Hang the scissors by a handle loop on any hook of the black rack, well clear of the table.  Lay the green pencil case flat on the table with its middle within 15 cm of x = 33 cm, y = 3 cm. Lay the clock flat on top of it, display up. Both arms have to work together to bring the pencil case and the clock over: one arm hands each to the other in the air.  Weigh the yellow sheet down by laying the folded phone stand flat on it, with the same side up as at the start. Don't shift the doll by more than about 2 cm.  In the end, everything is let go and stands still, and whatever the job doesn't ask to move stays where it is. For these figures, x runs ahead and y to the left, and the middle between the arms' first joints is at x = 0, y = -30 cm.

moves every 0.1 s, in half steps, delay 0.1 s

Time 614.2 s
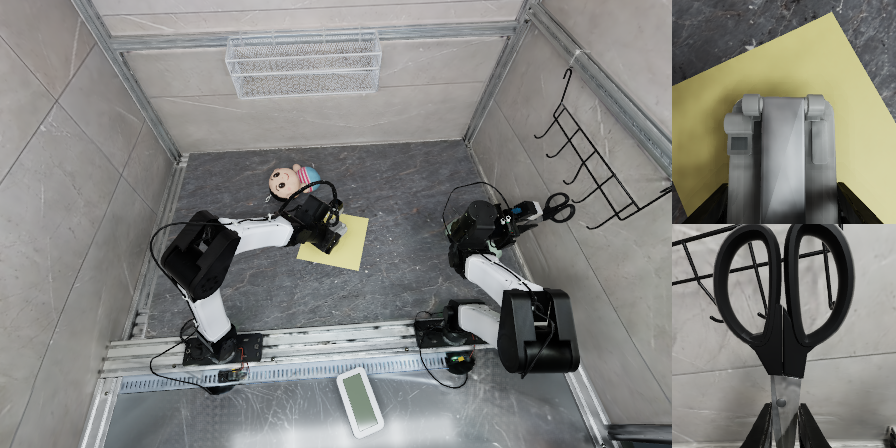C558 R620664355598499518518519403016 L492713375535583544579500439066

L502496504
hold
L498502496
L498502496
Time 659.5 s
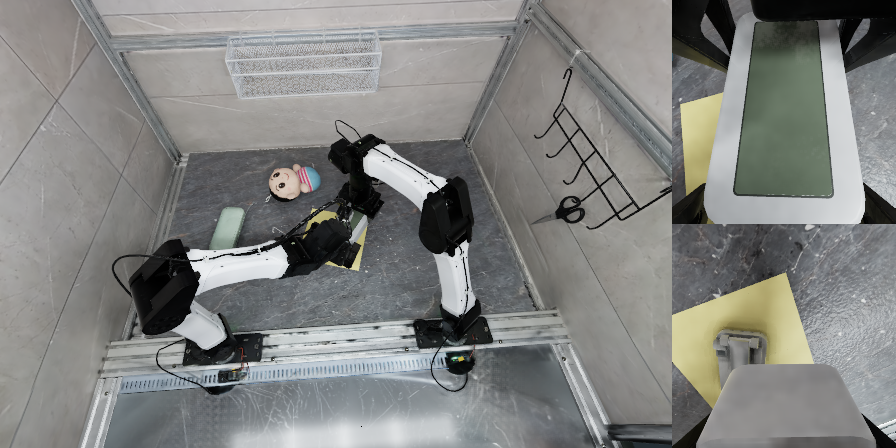C558 R514693378502600499587497450074 L502694359534567566587503452091

L522484526505502490500
L522484526505504490500
L522486526505504490500
L518484524505502490500
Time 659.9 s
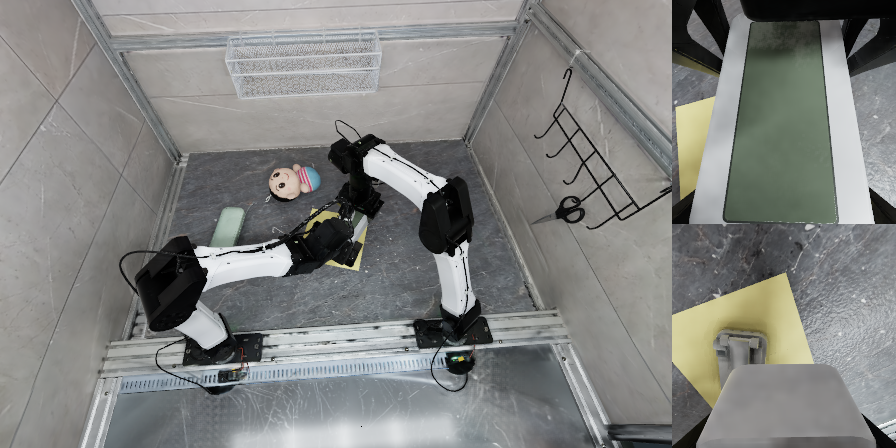C558 R514693378502600499587497450074 L503695361534567565587503451091

L516482519505502490500
L517478517507502491500
L517476515507502491500
L515478515505502490500
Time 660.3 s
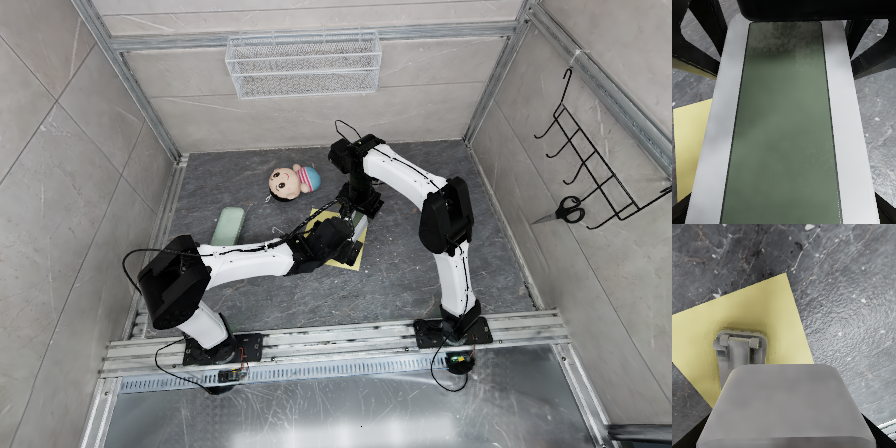C558 R514693378502600499587497450074 L503695362535567566587502451091

L513480515505502492500
L513482513505502492500
L509488509502502494500
L506496504
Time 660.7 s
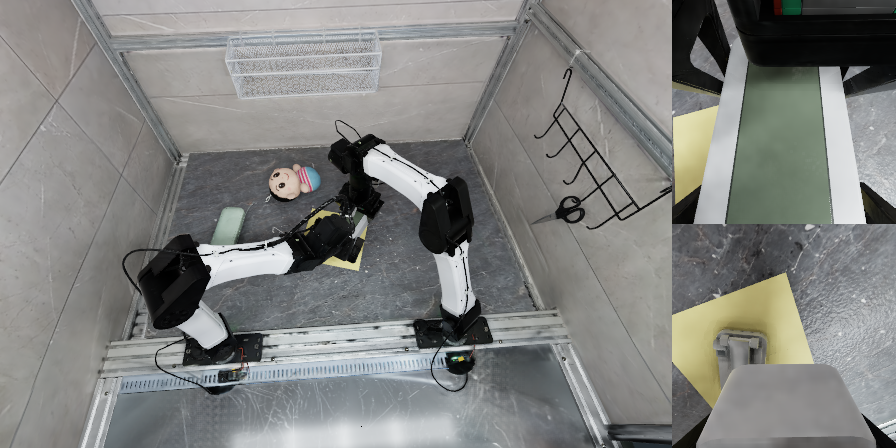C558 R514693378502600499587497450074 L505693363537564567587500451091

hold
hold
hold
L498500500500500500460
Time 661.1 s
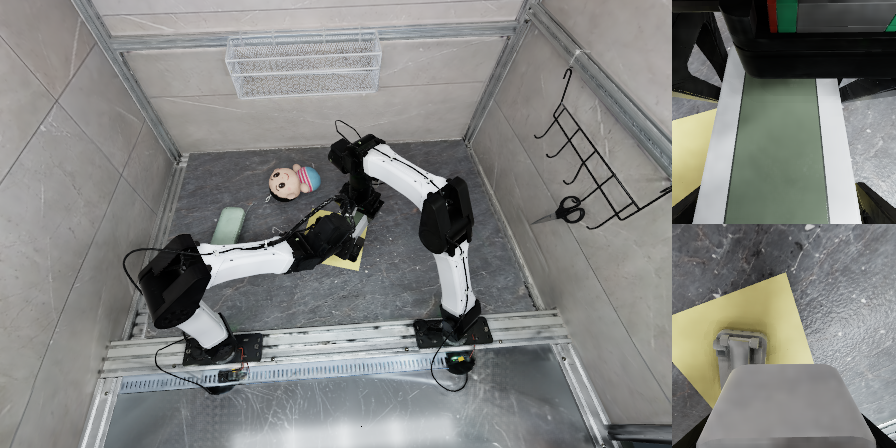C558 R514693378502600499587497450074 L505693363538564566587500450091

L498498500500500500460
L500498500500500500460
L500498498500500500460
L500498498500500500460
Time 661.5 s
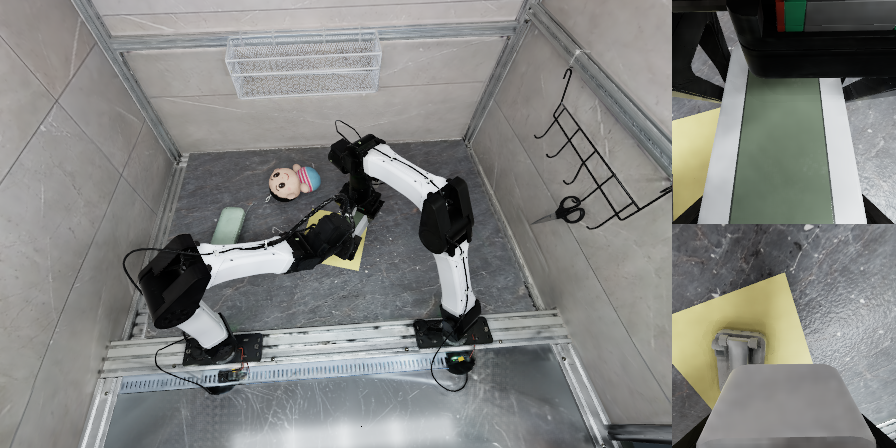C558 R514693378503600498587497451074 L505693364538564567587500451075

hold
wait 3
R500500500500500502518
R500500500500500502518
R500500498500500500517
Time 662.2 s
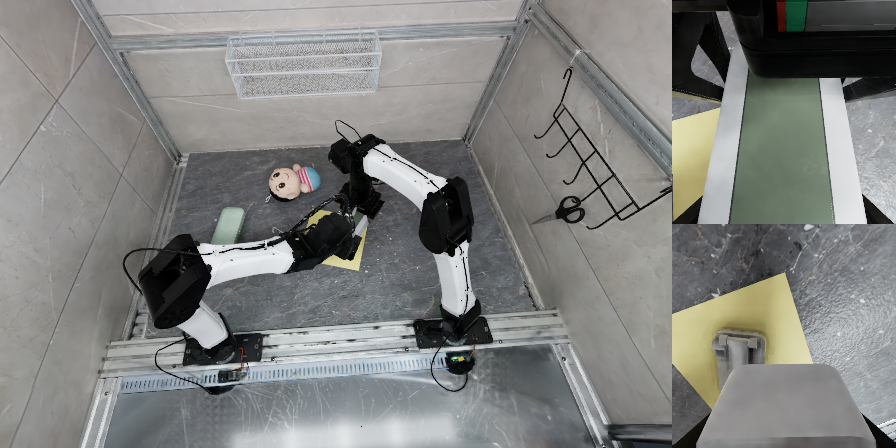C558 R514693378502600498587497451083 L505693364538564566587500451075

hold
R504500498 L500496502
R504500498 L500496502
R506498502 L498496496
R508496505 L495494490
R513494513 L486494479
R516490519 L477492466
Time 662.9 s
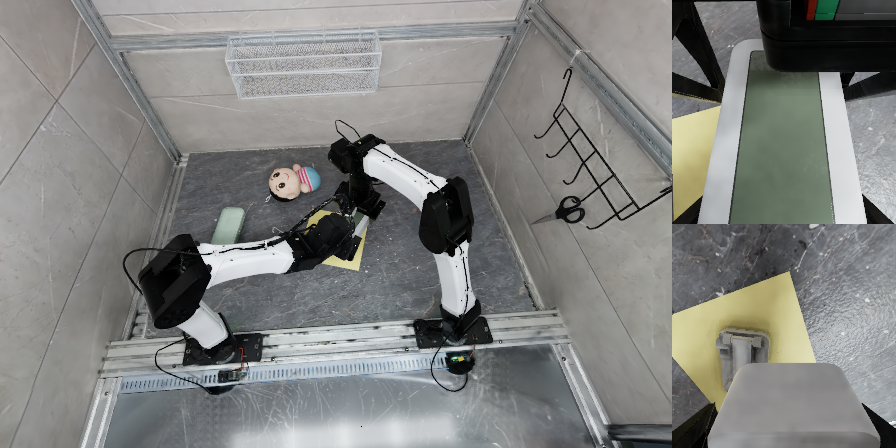C558 R513693378501600498587498451091 L505693363538565566587500450075

R526486522 L461494459
R536488523 L451498460
R557492515 L432506476500490500490
R572490506 L419512489500488502490
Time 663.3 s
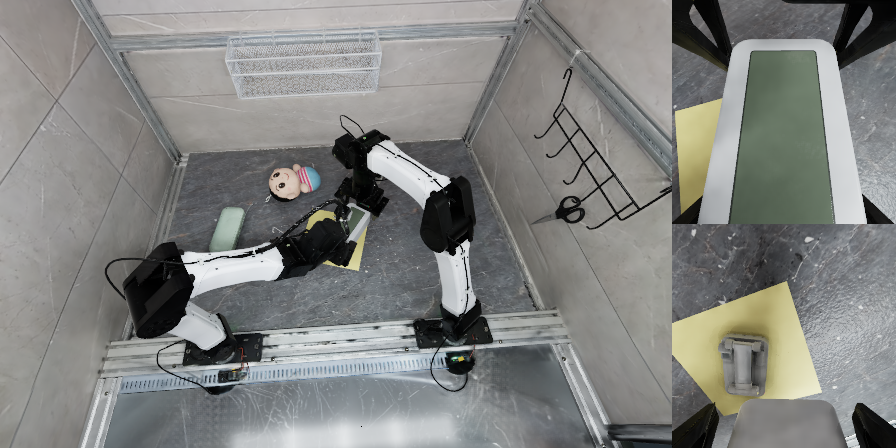C558 R517691381501600499586499450091 L500691358540564566586499449075

R583486497 L406516498500486502490
R583484497 L399516506500486502490
R564488501 L401516504498488502490
R550496502 L408518500498492502490
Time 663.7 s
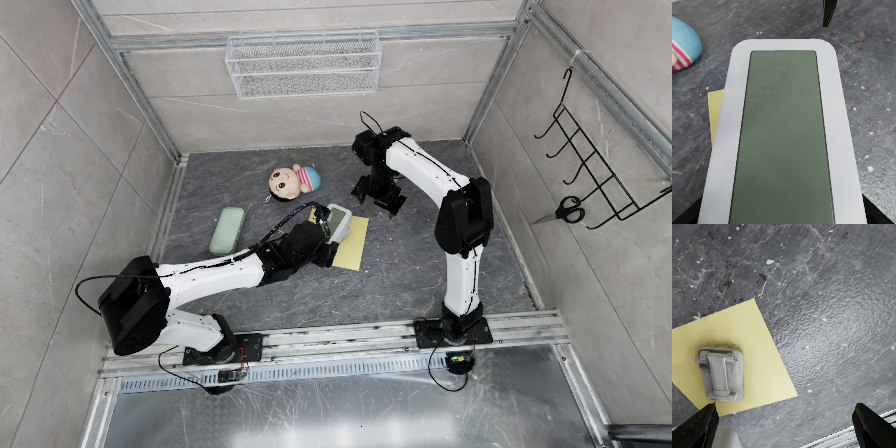C558 R530688380501600498586498449091 L486692359534564569590499457075

R528504502 L410522499498494502490
R516506503 L412524497498494502490
R508506505 L414526495498494502490
R508504505 L418524495498494502490
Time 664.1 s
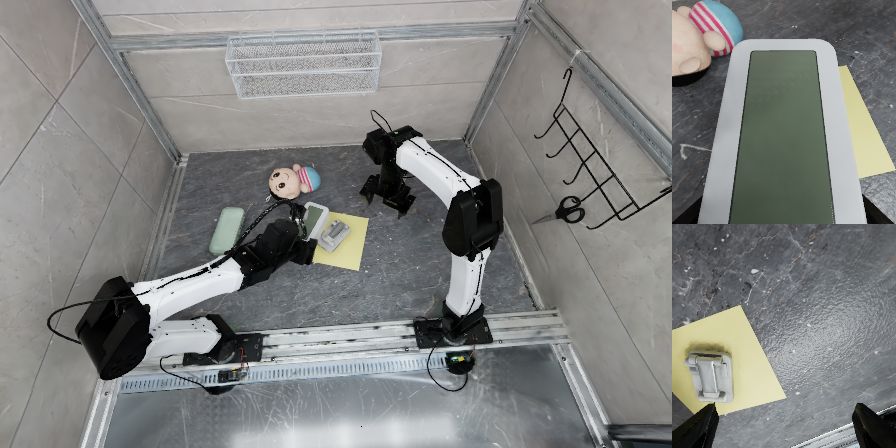C558 R533688380501600498586498450091 L471694360530563572593498463075

R508504505 L418526497498494502490
R508504505 L418526499498496504490
R506504504 L418528499498496504490
R504504502 L422528500498496504490
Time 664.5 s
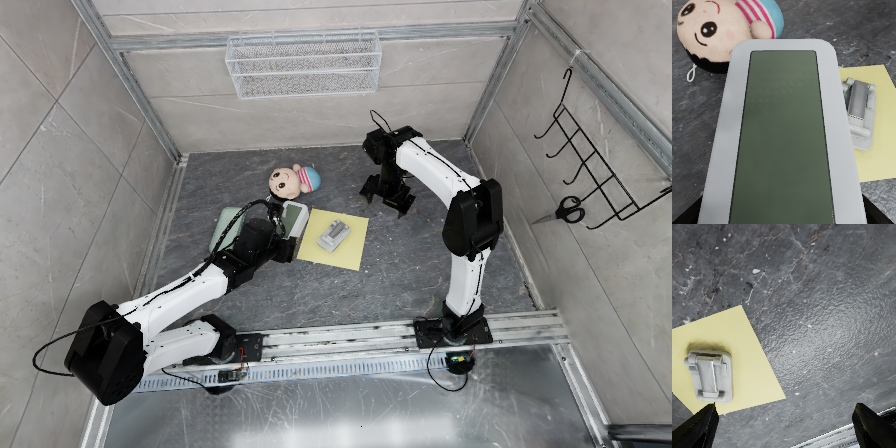C558 R533688380501600498587498451091 L456695362524563574596498471075

R504502502 L424526500496496502490
R504502502 L426526502496496502490
L427524504498498502490
L431526504498498502490
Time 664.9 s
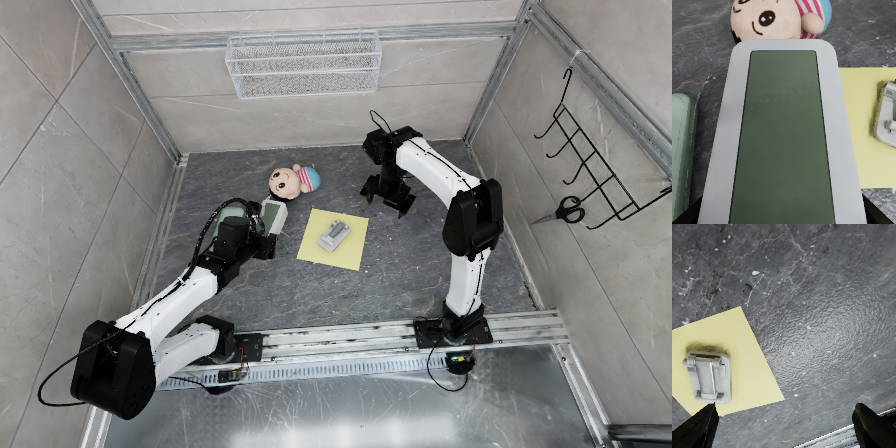C558 R533688380502600498587497451091 L443697364517564575598499479075

L433524507500500502490
L435520511502500500490
L435520515502500500490
L436520517502502500490
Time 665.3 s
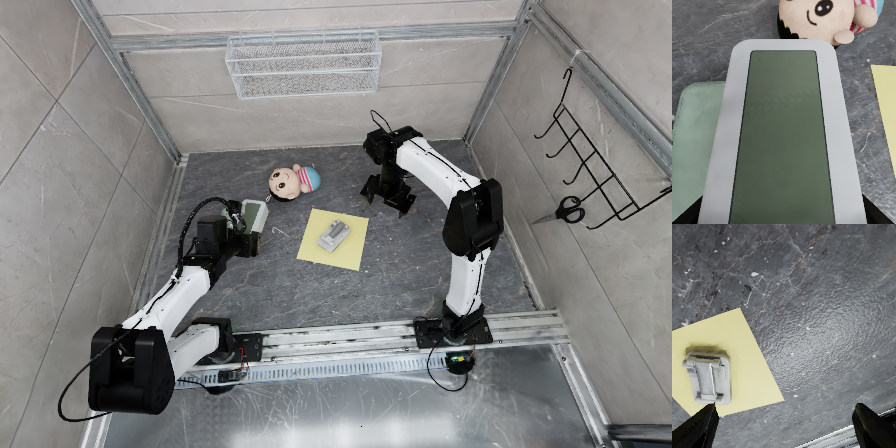C558 R533688380502600498587497451091 L428700366510566575599499488075

L440516521504502500490
L446508524506504498490
L464496523510506499490
L470486526512506499490
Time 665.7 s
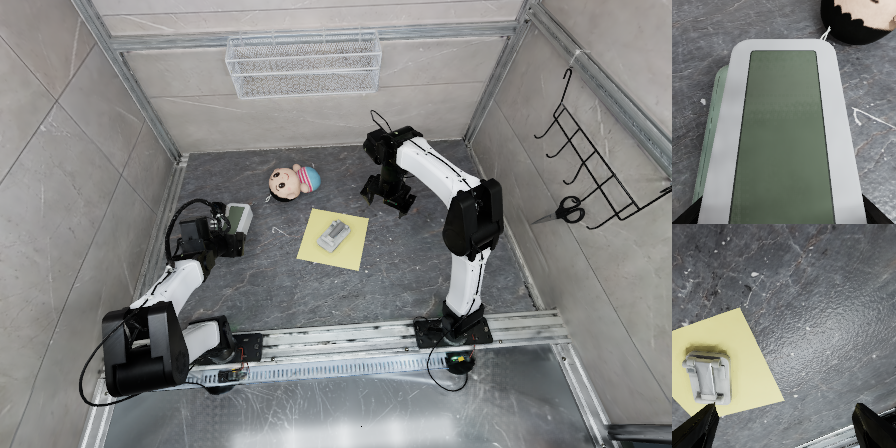C558 R533688380502600498587497451091 L416705367506569572600499493075

L476480528514508501490
L474482528514506501490
L478484524512506501490
L484486521510506499490
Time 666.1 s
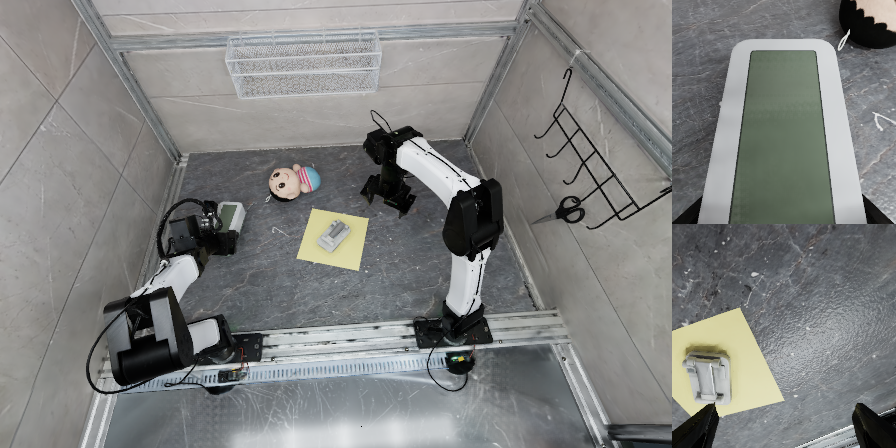C558 R533688380502600498587497451091 L412704368506568573600499493075

L490486519510506499490
L490486519510506499490
L491488517510504499490
L489488517510504501490
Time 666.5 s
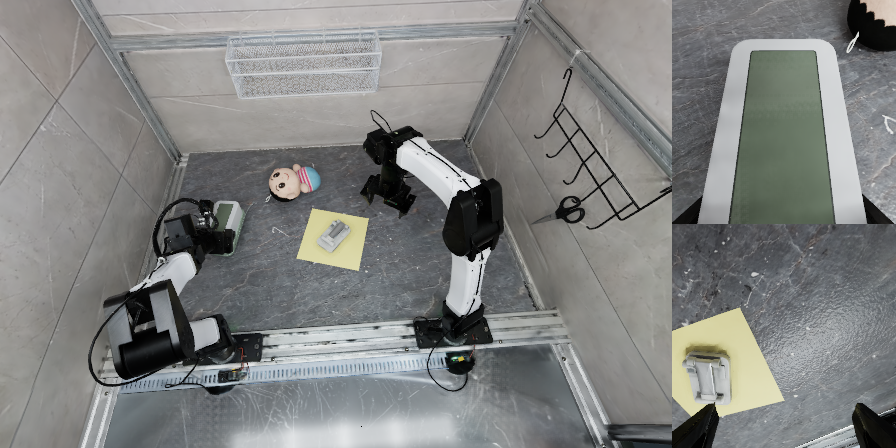C558 R533688380502600498587497451091 L409705369505567574600499494075

L489486517510504501490
L493486515510504501490
L497486516508506499490
L501486514508506499490
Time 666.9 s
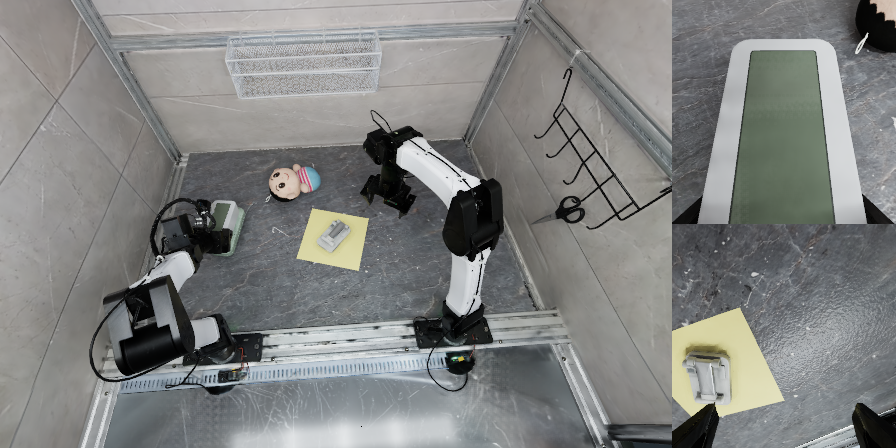C558 R533688380502600498587497451091 L407705370504567574600500495075

L503488512508506499490
L503490510508506499490
L503490510508506499490
L503492508506504498490
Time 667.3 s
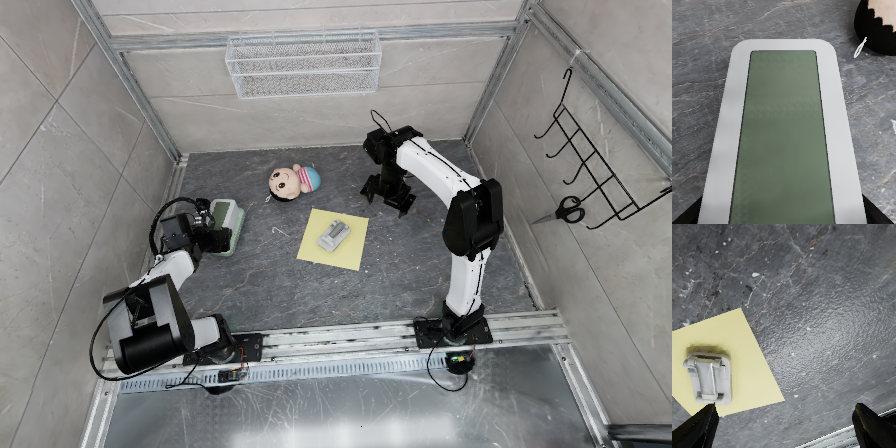C558 R533688380502600499587498451091 L407704371505566575600499493075

L503494506
L502496504
hold
hold
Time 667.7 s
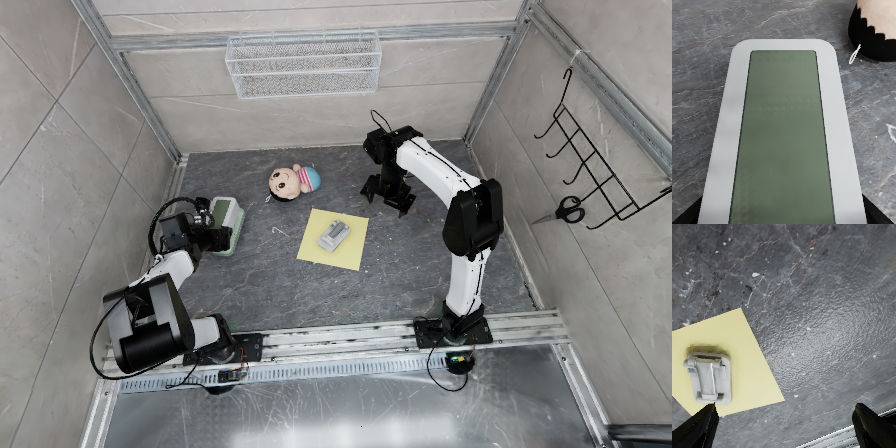C558 R533688380502600499587498451091 L407703372507564576600499492075

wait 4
L500506498
L500514498
L498526498
L498540494
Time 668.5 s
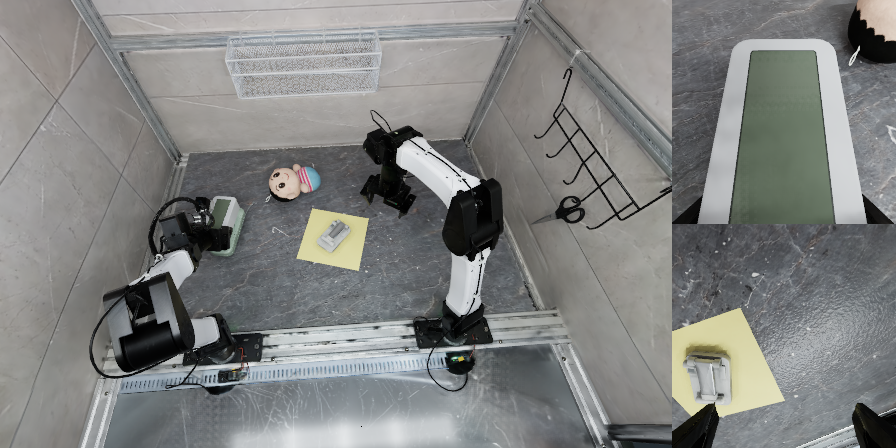C558 R533688380502600498587497451091 L407703372507564577600499492075

L501546490
L503546486
L505534488
L503526490
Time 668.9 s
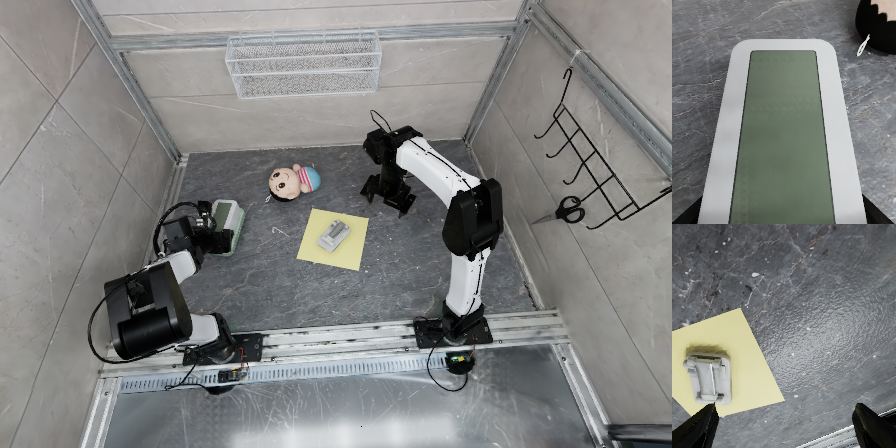C558 R533688380502600498587497451091 L407708372506564576600499492075

L503520490
L505520488
L505518486
L507520485
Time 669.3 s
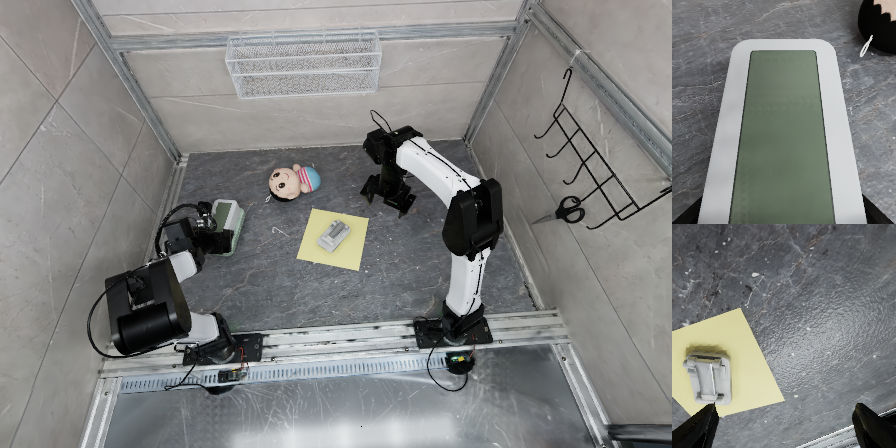C558 R533688380502600498587497451091 L406708373506563578600500492075

L507520485496500498518
L507520485494500498518
L507518487494500498517
L505516486494500498500
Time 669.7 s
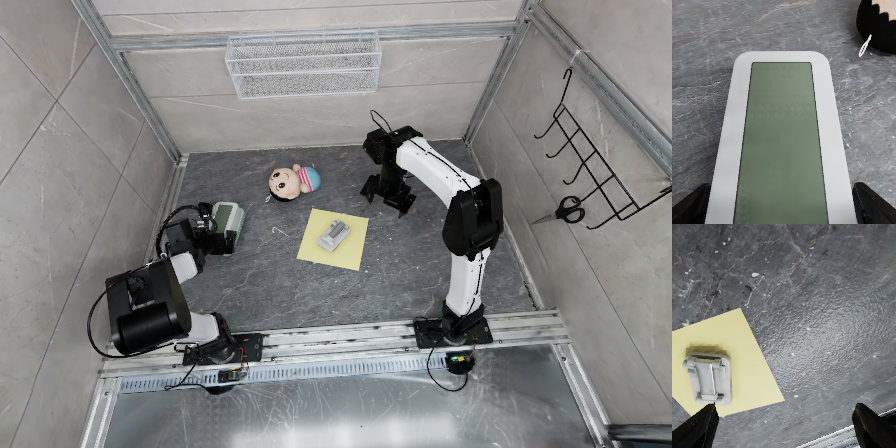C558 R533688380502600498587497451091 L407709373506562578600500492091

L505516486494500498500
L503512490
L499502488
L499494482
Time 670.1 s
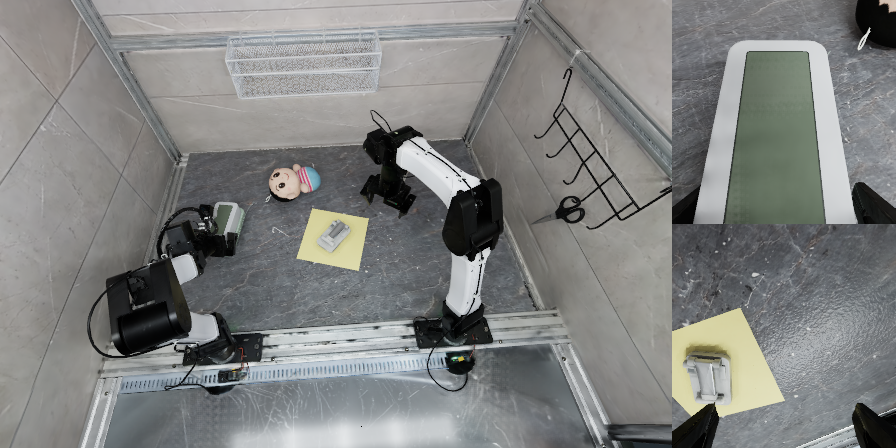C558 R533688380502600498587497451091 L407710372507563577600499492091

L499478466
L500464450
L499456440
L504462430492502497500
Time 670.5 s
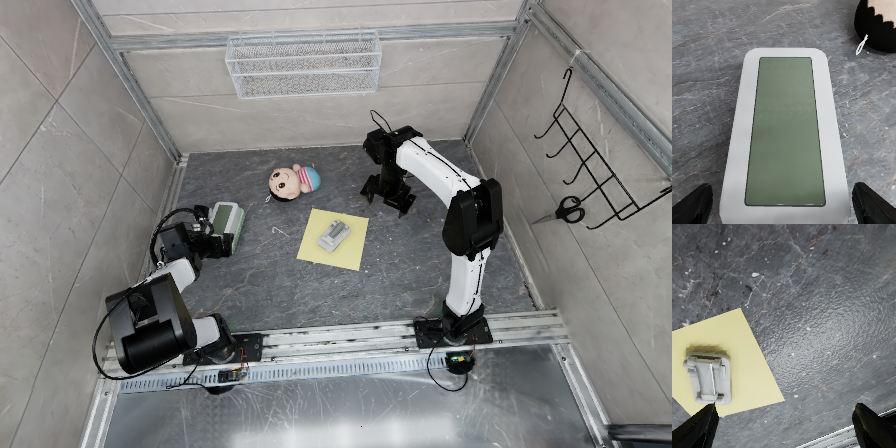C558 R533688380502600498587497451091 L405703367504560580600502494091

L510472427488504495500
L512474429486504495500
L513478443489506493500
L512480457490506495500
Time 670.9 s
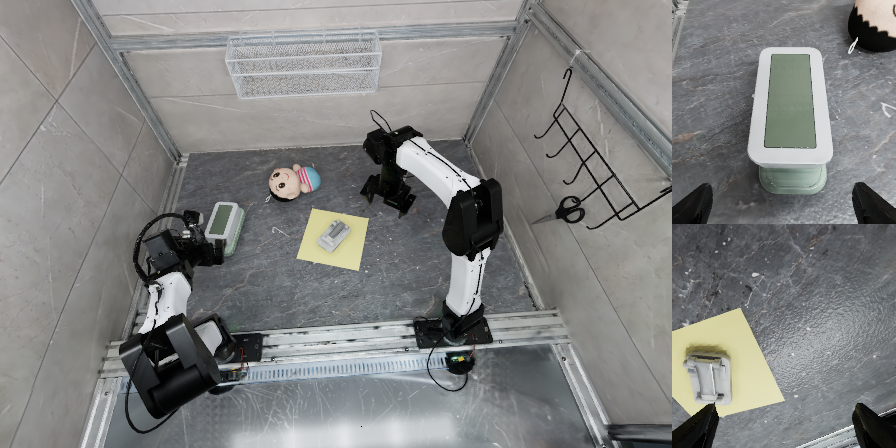C558 R533688380502600498587497451091 L404698357503562579600501495091

L512486475492506495500
L511490487494506496500
L508490495
L504486498
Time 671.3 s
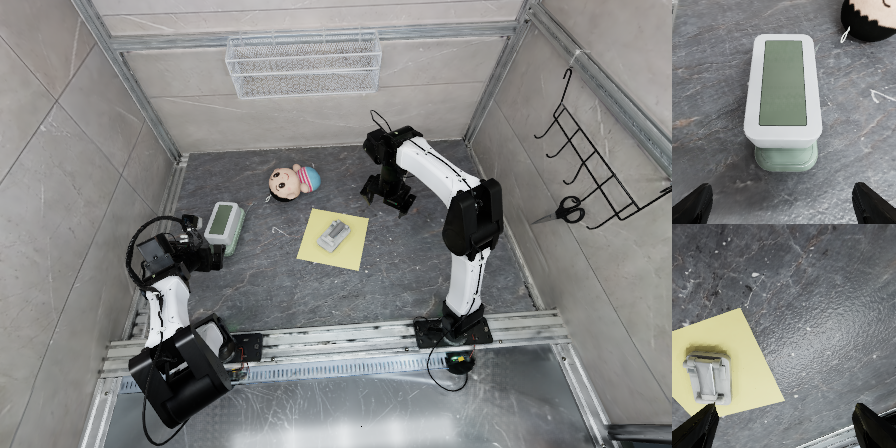C558 R533688380502600498587497451091 L405698354506564577600499493091

L502484500
L500484500
L500486502
L502494500
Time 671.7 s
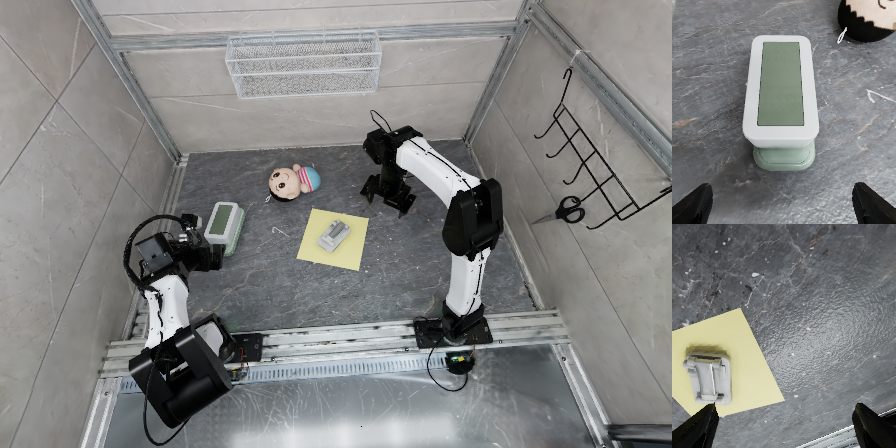C558 R533688380502600498587497451091 L405697354507564577600499492091

hold
hold
hold
hold
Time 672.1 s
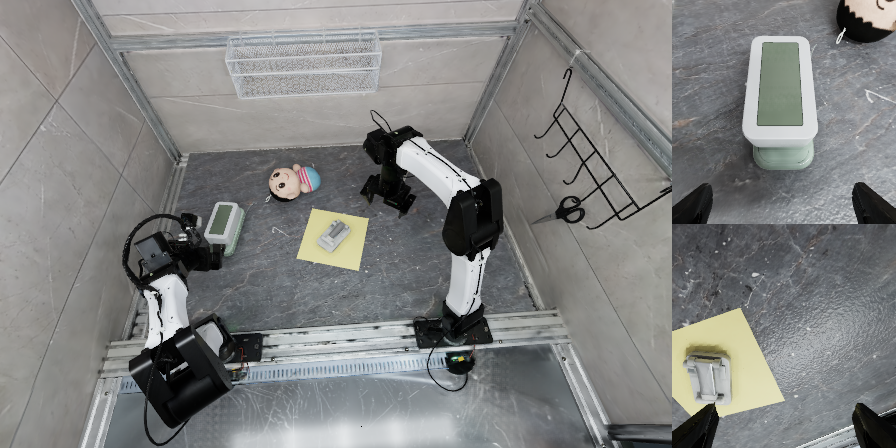C558 R533688380502600498587497451091 L406697354507564576600498492091

hold
hold
hold
hold
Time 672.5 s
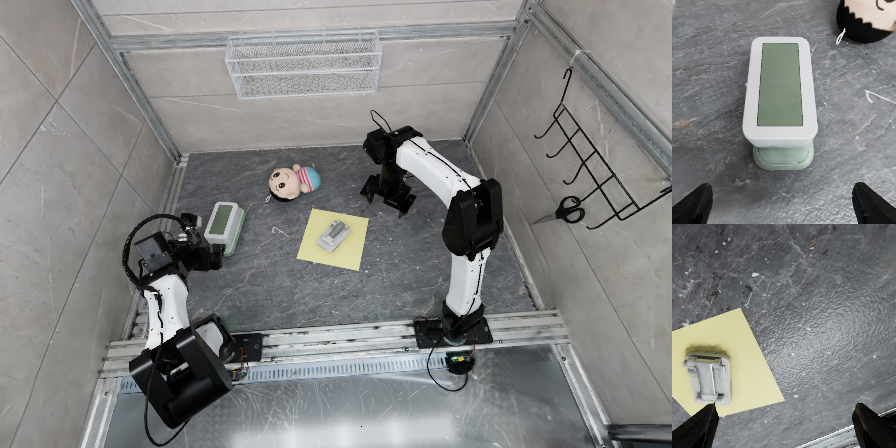C558 R533688380502600498587497451091 L406697354507564576600499492091

hold
hold
hold
hold
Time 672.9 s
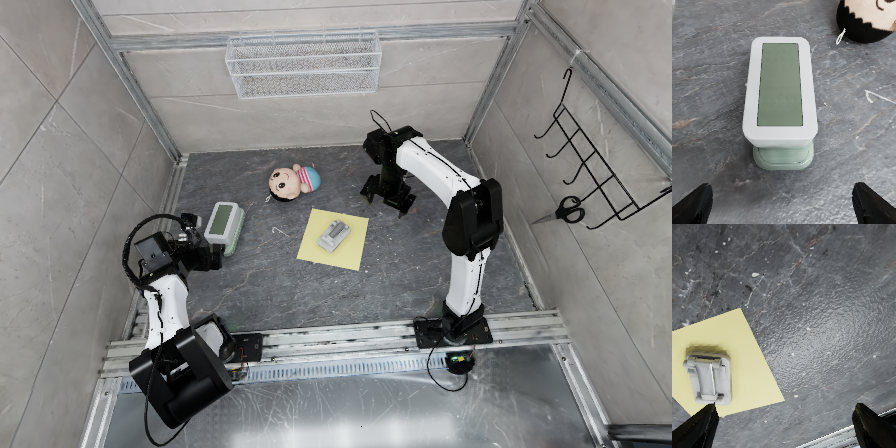C558 R533688380502600498587497451091 L406697354507564576600499492091

hold
hold
hold
hold
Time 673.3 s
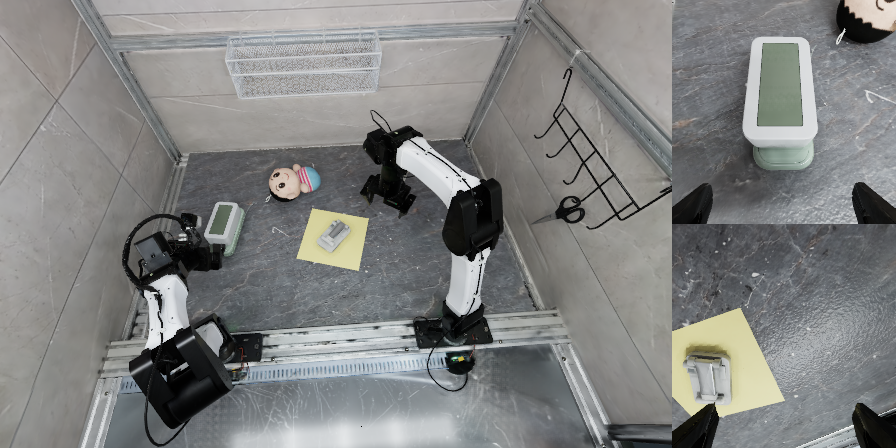C558 R533688380502600498587497451091 L406697354507564576600499492091

done
